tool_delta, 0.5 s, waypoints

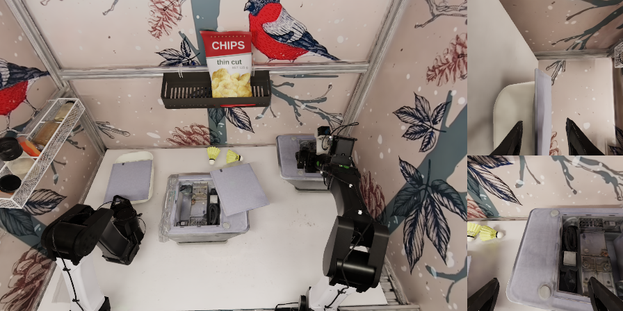R 269 676 609, -18 54 82, 98 14 12, 89. L -440 817 503, -57 14 81, -2 -99 15, 43. Camera 900, -1 74 67, 100 1 0

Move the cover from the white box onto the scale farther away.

R500500500501500500500 L499493511502500492499
